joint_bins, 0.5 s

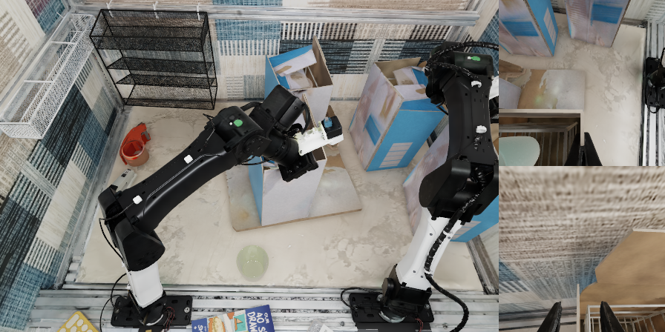R joints -11 116 131 -89 68 74, 357 -539 334, -10 -93 -37, -99 11 -1, 34. L joints -53 103 116 -61 17 20, 244 -92 299, 13 -68 -73, -98 -19 0, 3. Camera -138 40 861, 56 1 -83, -1 -100 -2

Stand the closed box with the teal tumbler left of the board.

127 128 128 129 128 128 92 130 116 146 111 118 118 0
